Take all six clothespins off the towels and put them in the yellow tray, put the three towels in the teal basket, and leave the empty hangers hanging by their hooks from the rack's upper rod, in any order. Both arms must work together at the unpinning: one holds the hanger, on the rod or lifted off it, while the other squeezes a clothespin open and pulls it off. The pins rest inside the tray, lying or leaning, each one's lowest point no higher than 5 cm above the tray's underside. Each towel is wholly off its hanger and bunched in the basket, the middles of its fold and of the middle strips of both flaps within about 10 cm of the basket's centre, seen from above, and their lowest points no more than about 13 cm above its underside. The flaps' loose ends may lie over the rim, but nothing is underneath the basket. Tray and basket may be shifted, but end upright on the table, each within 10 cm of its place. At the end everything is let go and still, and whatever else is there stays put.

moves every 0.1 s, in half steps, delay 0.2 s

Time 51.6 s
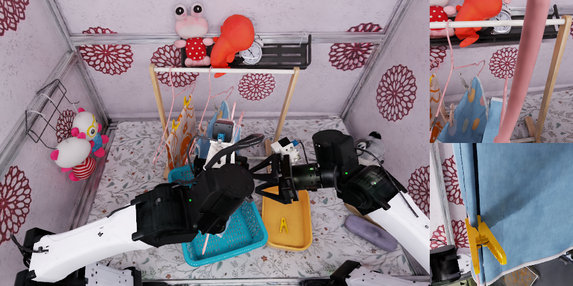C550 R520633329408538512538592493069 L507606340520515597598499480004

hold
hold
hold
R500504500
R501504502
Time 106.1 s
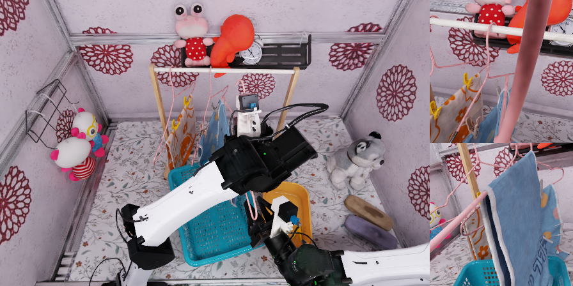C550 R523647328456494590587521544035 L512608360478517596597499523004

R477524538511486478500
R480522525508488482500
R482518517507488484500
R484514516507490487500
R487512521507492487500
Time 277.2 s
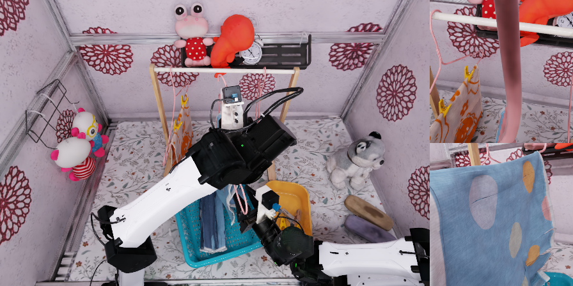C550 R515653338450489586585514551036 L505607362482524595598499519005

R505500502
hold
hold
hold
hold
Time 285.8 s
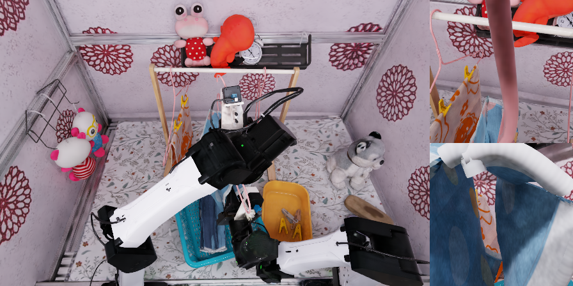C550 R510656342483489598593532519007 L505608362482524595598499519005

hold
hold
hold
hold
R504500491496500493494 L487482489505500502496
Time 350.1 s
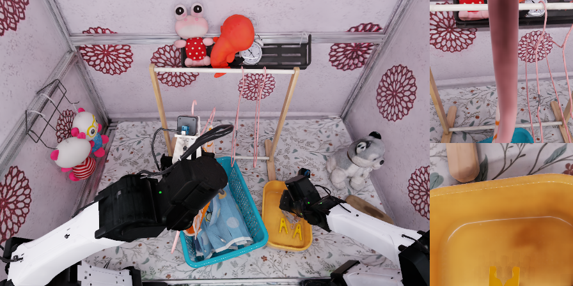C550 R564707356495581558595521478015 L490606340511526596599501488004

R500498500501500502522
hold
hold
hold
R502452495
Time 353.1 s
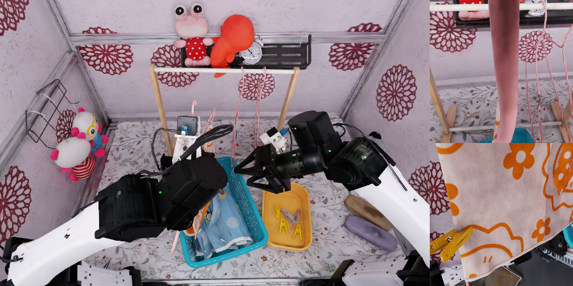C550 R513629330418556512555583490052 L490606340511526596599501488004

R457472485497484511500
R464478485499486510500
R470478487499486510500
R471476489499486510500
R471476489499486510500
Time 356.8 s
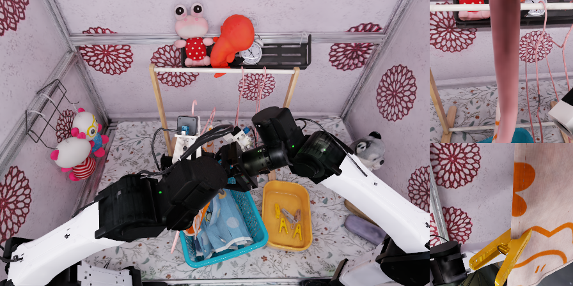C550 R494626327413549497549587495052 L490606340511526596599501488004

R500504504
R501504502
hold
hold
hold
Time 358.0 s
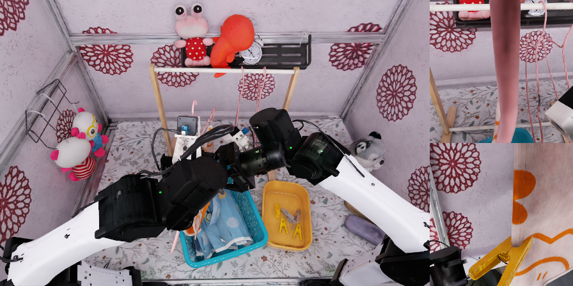C550 R492627328413549499549587494052 L490606340511526596599501488004

R477516508
R486510508
R494506506
R502508504500502500495
R510510501499500498495
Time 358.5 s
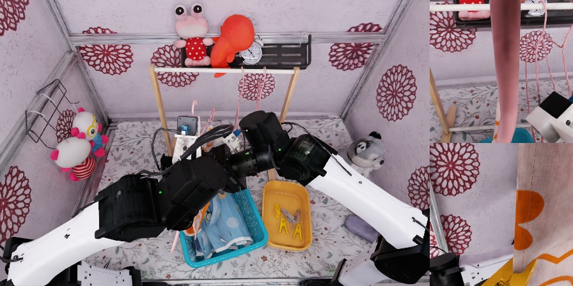C550 R488629329413549499549587494052 L490606340511526596599501488004

R509508500
R517502498499500498492
R522502495499500498492
R526502493499500498487
R526502490498500496491
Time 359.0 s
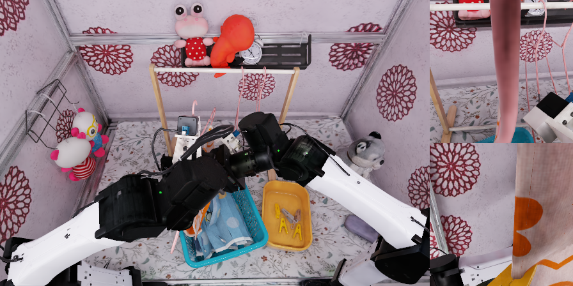C550 R488630329413549499548587494043 L490607340511526596599501488004

R524504494497500495463 L498496501
R520506496497500495467 L498496501
R517510498497500495485
R512506498498500496487
R512506498498500496487
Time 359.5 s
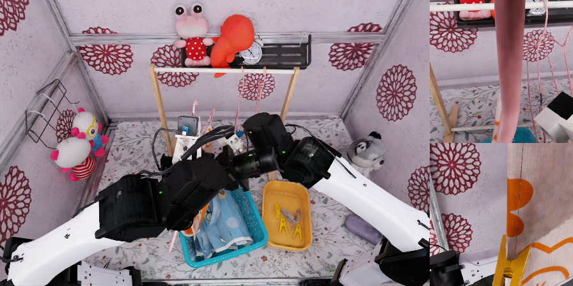C550 R490629328412548499548587494014 L490607340511526596599502488004

R512506498498500496487
R512506498
R511504499
R506502499
R504502498
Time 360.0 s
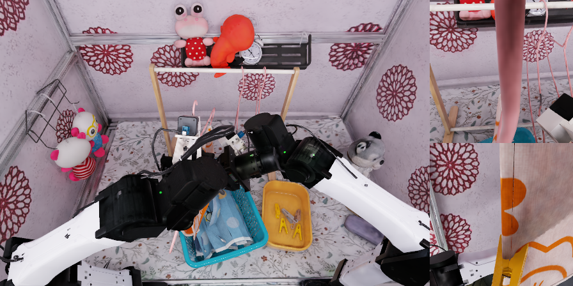C550 R490629328413549499549587493013 L490606340511526596599501489004

hold
hold
hold
hold
hold
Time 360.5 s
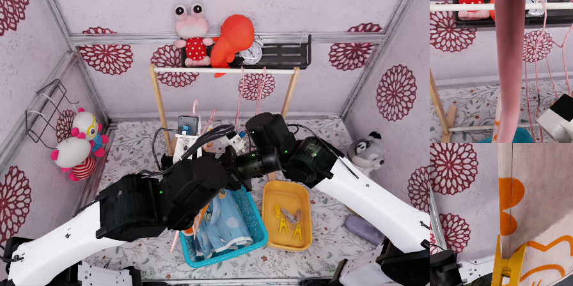C550 R491630328413549499549587494013 L490606340511526596599501488004

hold
hold
hold
hold
R504496498497500486490
R508490498494500473490
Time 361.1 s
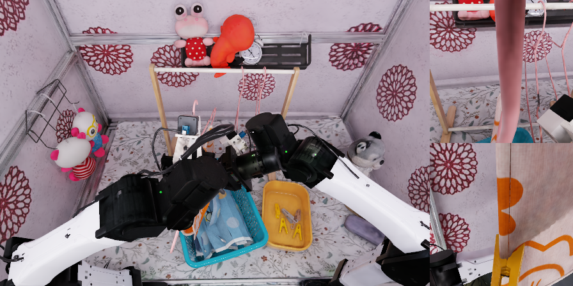C550 R491630328413550499549587493012 L490606340511526596599500488004

R514484497495502475490
R523486496498502483490 L497506499
R533482493500502491490 L497510499
R533474493 L498510501
R521482497 L498510501
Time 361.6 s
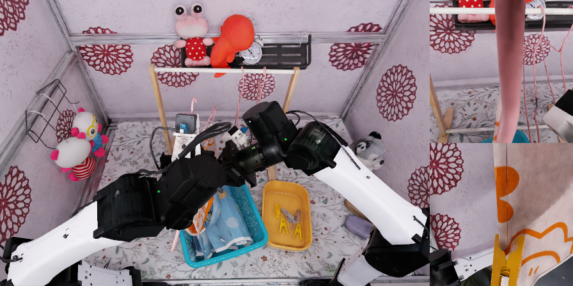C550 R494626327419558497558581490012 L490605340512525596599498488004

R509488504 L497510499
R498494505 L499508498
R495490507505500504490 L497504499
R494488510506500506490
R492486511508500507490
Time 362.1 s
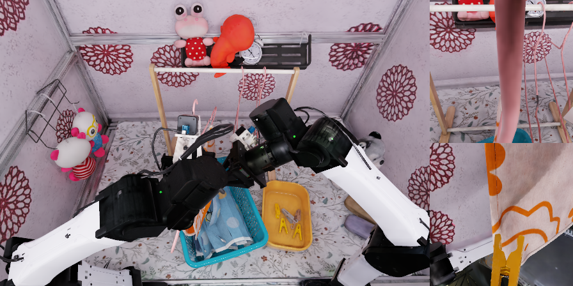C550 R498625325421562496562578489012 L490606340511525596599500488004

R491486509507500508490
R490488508506500506490
R492488507506500506490
R496492505
R497498504
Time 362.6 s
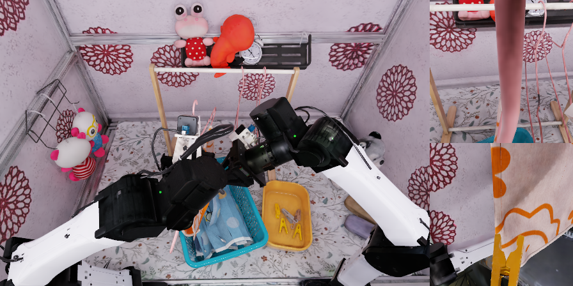C550 R498624325420560497560579490012 L490606340511526596599501488004

hold
hold
R502504499
R502504499
R502504499
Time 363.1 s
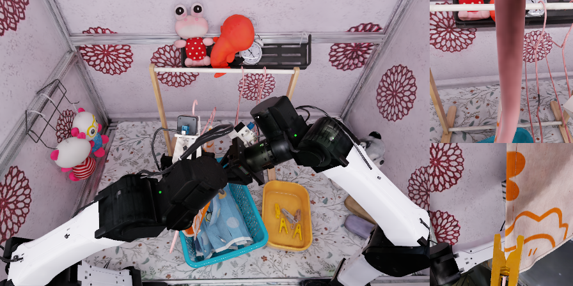C550 R497622326419559498559581492012 L490606340511526596599501488004

R502504499
R502504499
R502504499
R502504499
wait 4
R532498496501502502490
R561500491501502506490
R585494488503504510490
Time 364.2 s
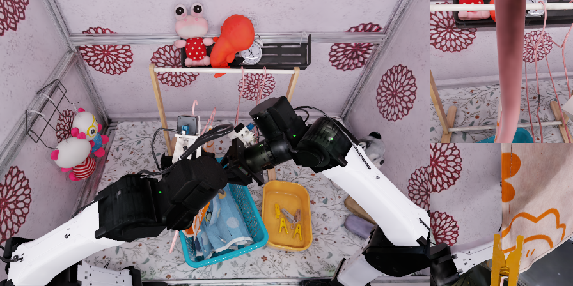C550 R497624326420560498560580491012 L490606340511526596599501488004

R583496493508506510490
R572506501508508507490
R562528514507510501490
R536526515504506500490
R535528517506508499490
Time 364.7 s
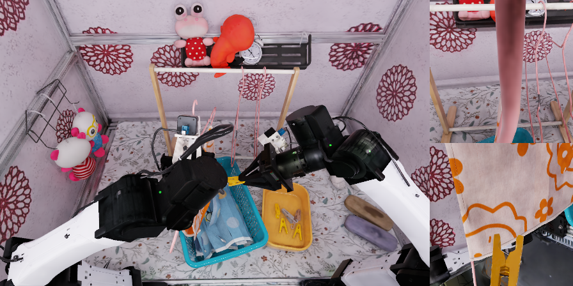C550 R515627326420559506558580487012 L490606340511526596599501488004

R538530520508512498490
R556542526509518495490
R541524521509512495490
R540526523511512494490 L505502509499496498497
R542536527509512491490 L510504518497490499497
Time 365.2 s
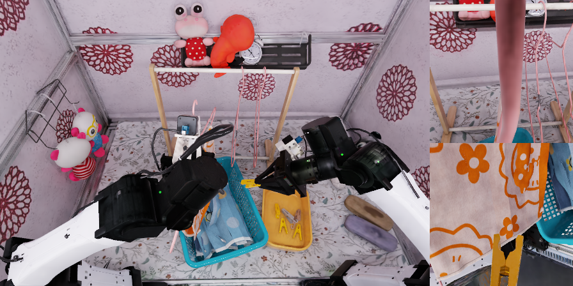C550 R525636330424563514560578482012 L490606340511526596599501488004

R556554531508518486490 L515506526497486499497
R539536522509512491490 L514506525497486499497
R538536523509510488490 L511510524497486499497
R540540526510510485490 L509506525499484498497
R551558534510512481490 L509504529498482496497
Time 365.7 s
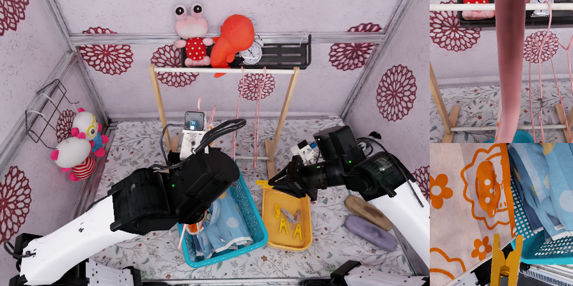C550 R535644334430567523564574478012 L492607343506527596600501493004

R537542525507508484490 L508506523499486498497
R534544525510506481490 L508508523497486499497
R535546526512506477490 L509508525497484499497
R546564529510508472490 L510506531499480498497
R551572534509508467490 L514512533497478499497
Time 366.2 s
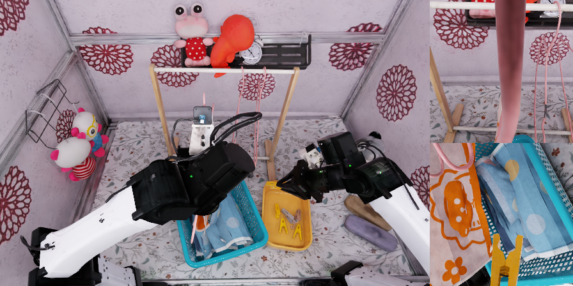C550 R543654338440574530570567475012 L494607347499527596600500501004

R549572535513506465490 L512516534496478502497
R542566531512504468490 L508512532498480501497
R542566534513504465490 L506514531498478501497
R543564536514504463490 L506514531498476501497
R537558534511504466490 L507512528498478501497
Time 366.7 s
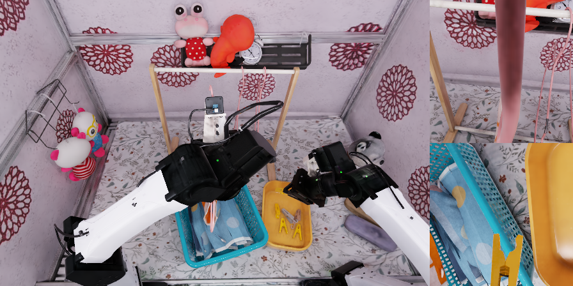C550 R552669342456583534581553474012 L498608354489529595599499512004

R537564534509504463490 L499516519497484506497
R538570536510504460490 L490516508497490506497
R536564533509504463490 L486510503498494505497
R533568530508502466490 L489506504500494504497
R531570531509502467490 L490504503500494504497
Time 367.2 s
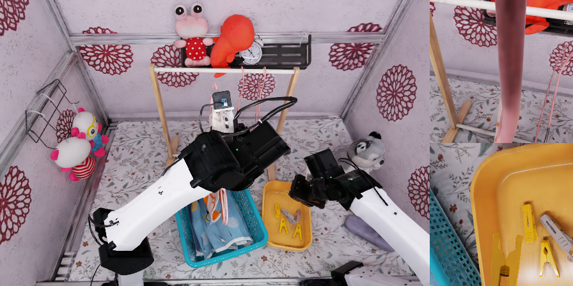C550 R560682346477589539590535474012 L500609357481530594598498520004

R524566528510502472490 L490504503500496504497
R517564523506500478490 L493504504
R509554520508500486490 L497504504
R505548518508500489490
R502536515505500493490
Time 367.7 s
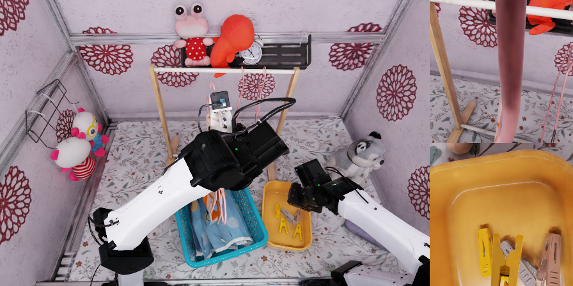C550 R566696349492591540594520473012 L499610358479530593598500522004

R498528513504500495490
R497524511
R497528506
R497528504
R497526504
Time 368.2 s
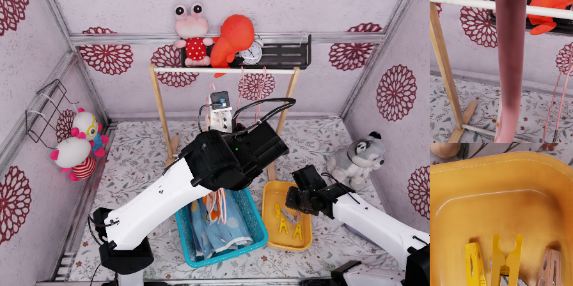C550 R567703351495590543595518474012 L499610358478529593597500522004

R496524502
R496522502
R498522501
R498516501
R498510501
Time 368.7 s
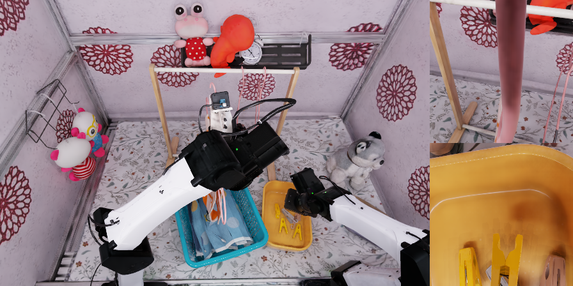C550 R567707351495590543595518474012 L499610358478529593597500523004

R498508501
R499508498
R499508498
R501508497
R501508497
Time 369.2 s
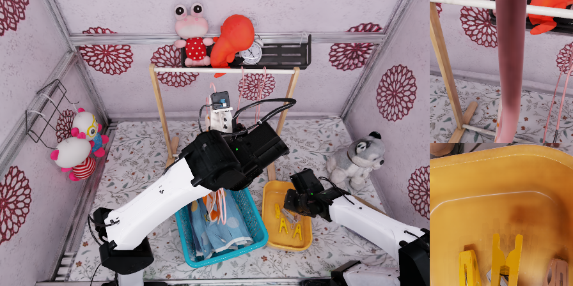C550 R567707352494590544595519474012 L499610358478529593597500522004

R501504497
hold
hold
hold
hold
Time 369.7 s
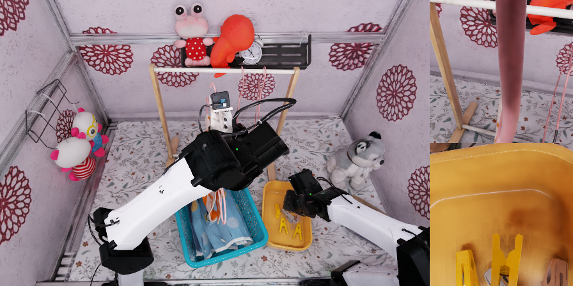C550 R567708351496590543595517474012 L499610358478529593597500522004

R500500500500500500531
R500500500500500500531
R500500500500500500523
hold
hold
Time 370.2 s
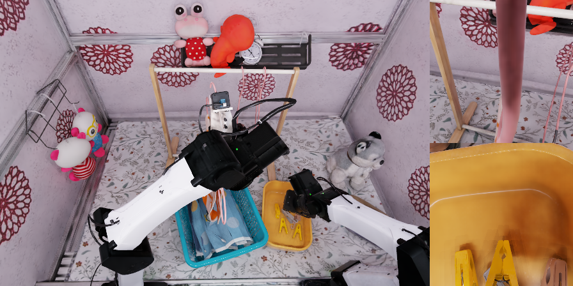C550 R567708351496590543595517474041 L499610358478529593597500522004

hold
R496456493
R492412486
R487370480503500501500
R486346478506500503500
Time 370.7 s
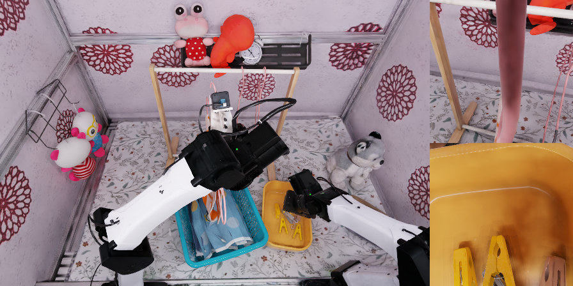C550 R566707350496591542595516475041 L499610358478529593597500522004

R482362455512498500500
R478382435515496498500
R469408423524492498500
R468420431532494500500
R468432442539496504496
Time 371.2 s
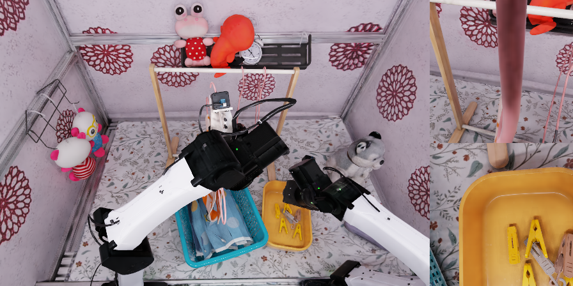C550 R558680346490585552596522484041 L499610358478529593597500522004

R468438451544498505500
R470444457547500506500
R471448459550502507500
R469446465551504510500
R466440468552504512500
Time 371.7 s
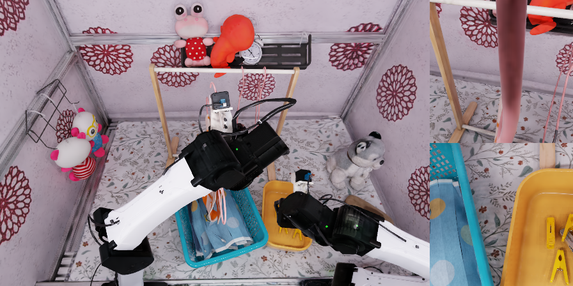C550 R546669332479570569597525504038 L499610358478529593597500522004

R467436470554504516495
R466434471554502516495
R460436469554500516495
R458434469554500516500
R473448485540504514500
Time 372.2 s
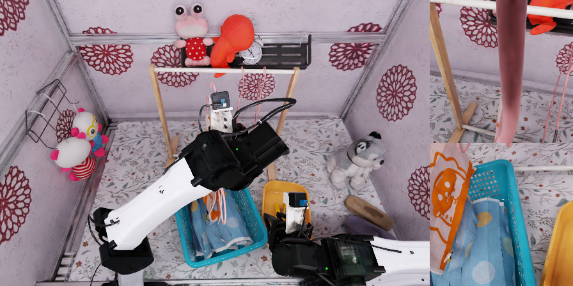C550 R535661321468545583594526522033 L499610358478529593597500522004

R467452486537504514500
R456454483539500513500
R453460480536498507500
R439466481533498507500
R436462487530498509500
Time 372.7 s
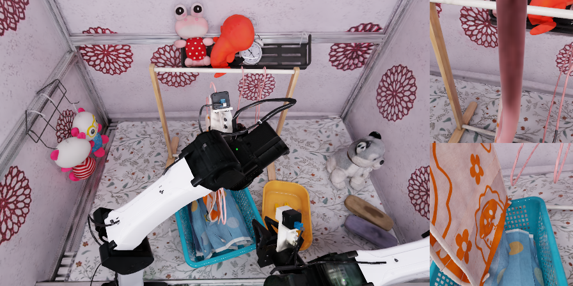C550 R526654315461522590591525533031 L499610358478529593597500522004

R433466487525498509500
R451466490518498508500
R457462492513498511500
R465466494512498509500
R466476496511498508500
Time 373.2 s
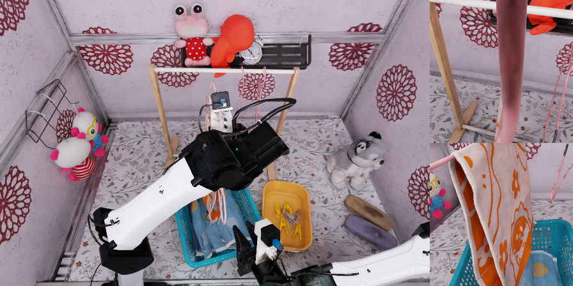C550 R514653313458507590589520540031 L499610358478529593597500522004

R469482497509500504500
R474482498507500505500
R479480500506500506500
R482482501506498506500
R482484501505498504500
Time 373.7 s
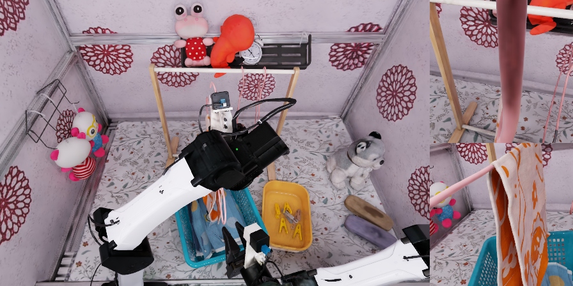C550 R507651311456501590589518543031 L499610358478529593597500522004

R480488502505498504500
R484490500
R489490501
R494488501
R495490503
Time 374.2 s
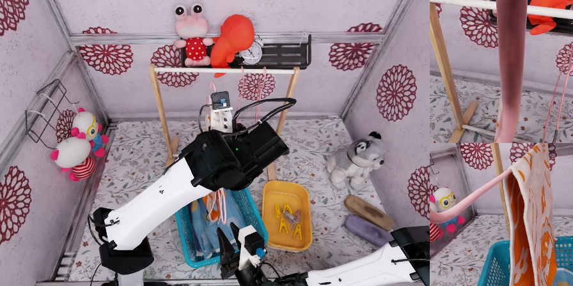C550 R504650311456498590588519543031 L499610358478529593597500522004

R494492501
R494494501
R494494501
R496496502
R496496502
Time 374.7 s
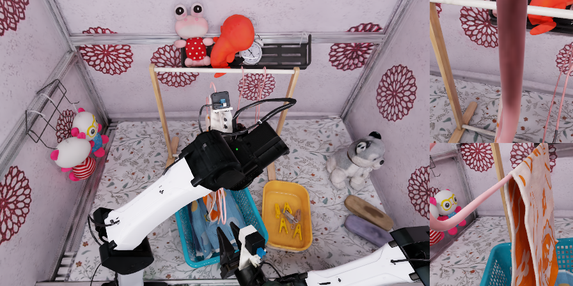C550 R504649311456497590588520543031 L499610358478529593597500522004

R496496502
R497496499
R497498499
hold
hold
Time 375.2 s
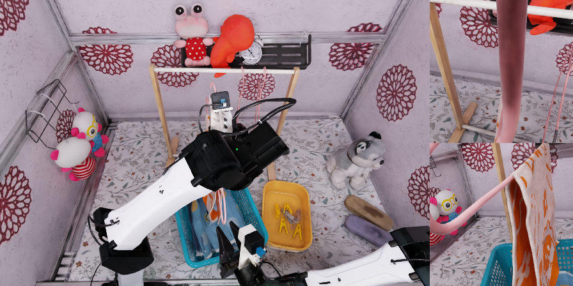C550 R504649311456497590588519544031 L499610358478529593597500522004

hold
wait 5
R511508519502498499500
R518516536504496500500
R518518533506496499500
R517518532506494499500
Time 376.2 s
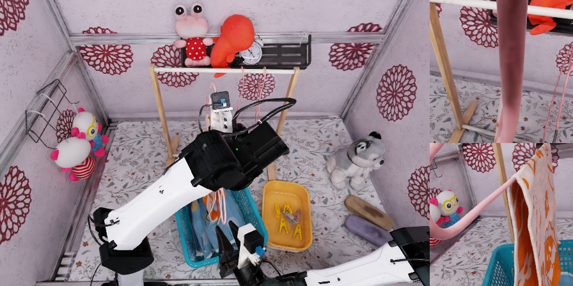C550 R504649312456497590588519544031 L499610358478529593597500522004

R510510526505490502500
R510512531505490502500
R510508522505492502500
R503506514505492502500
R501504511505492502500
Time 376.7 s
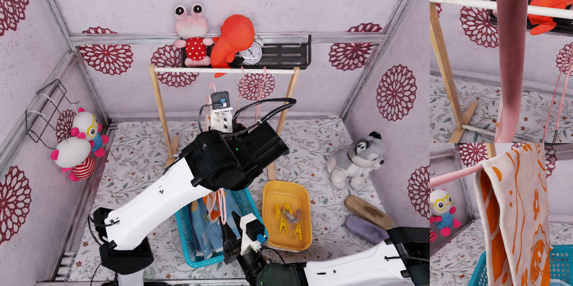C550 R506654320454495589587516546031 L499610358478529593597500522004

R501510513505492502500
R498516513506494499500
R497520511505494497500
R497520511505494497500
R500516509505494497500
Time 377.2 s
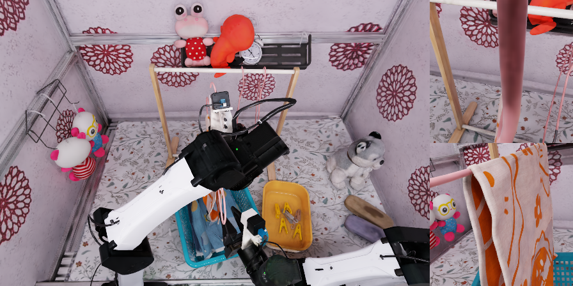C550 R506654323452492587586517549031 L499610358478529593597500522004

R501512506504494498500
R503510501
R504510498
R504512498
R506512499
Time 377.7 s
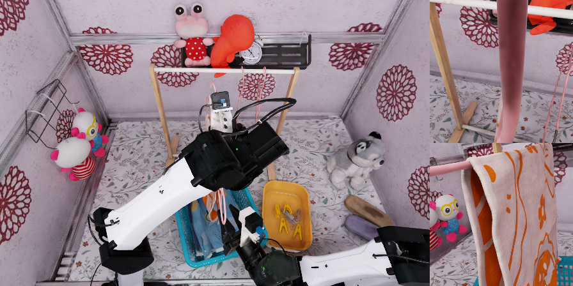C550 R505655324450490586584516551031 L499610358478529593597500522004

R504510500
R504504500
hold
hold
hold
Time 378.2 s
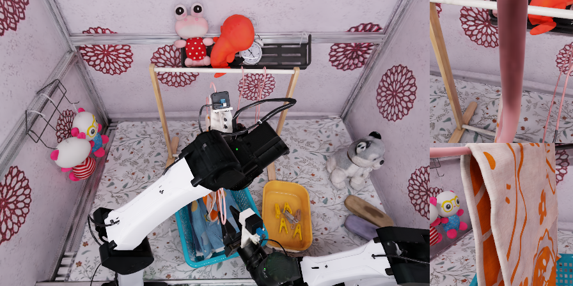C550 R505656324449491585584514552031 L499610358478529593597500522004

hold
R500498512
R498500522
R498502529
R493504529
R490508524
R487510518
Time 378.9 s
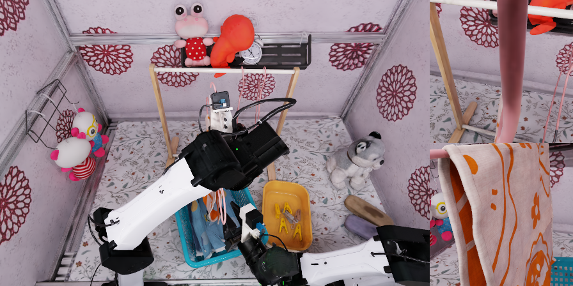C550 R506656328450490586585514551031 L499610358478529593597500522004

R487512509
R487512509
R489510513
R492510514
R493510516
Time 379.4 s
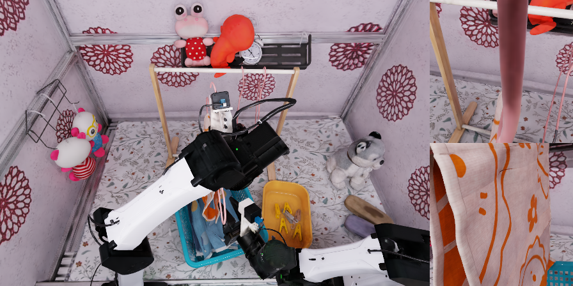C550 R505657331449490585584513552031 L499610358479529593597500522004

R490510515
R489510513
R490508508
R490504503
R492502502
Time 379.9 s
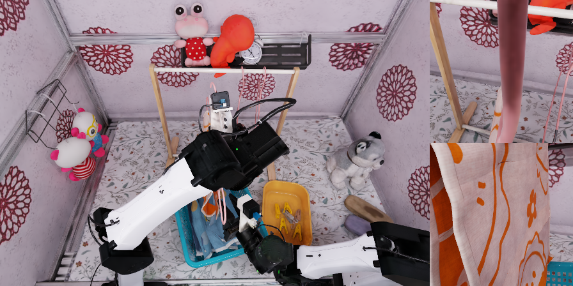C550 R505659334449491586585513552031 L499610358479529593597500522004

R494502501
R494502501
R494500501
R496498500
R496494500
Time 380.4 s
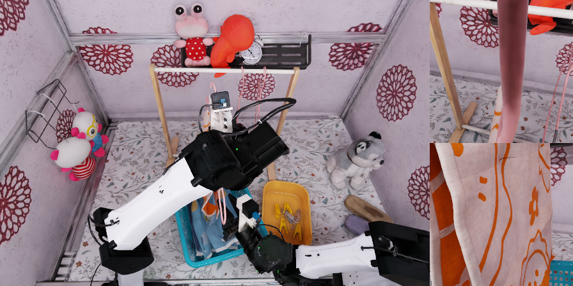C550 R504659335449491585584513552031 L499610358479529593597500522004

R498494501
R498496501
hold
hold
hold
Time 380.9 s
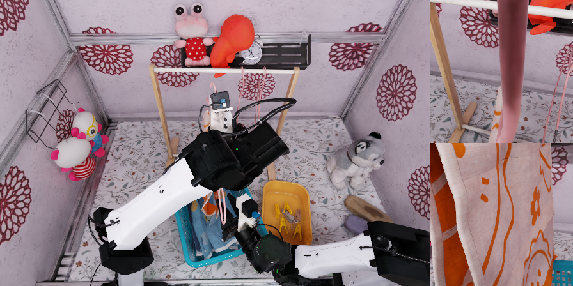C550 R504659335449491585584515552031 L499610358479529593597500522004

R501494502500494500500
R502490504500488500500
R503486505499484498500
R506484503499482498500
R504488500500482496500
R502498499499484494500
R502504499498486492500
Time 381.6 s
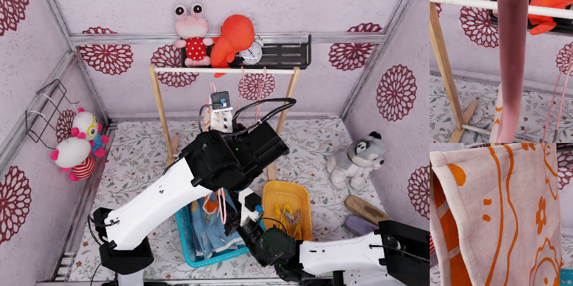C550 R504655337444489582581517557031 L499610358479529593597500522004

R502504499498488492500
R504504498499490494500
R503506496499494494500
R503508494500496496500
R503508494
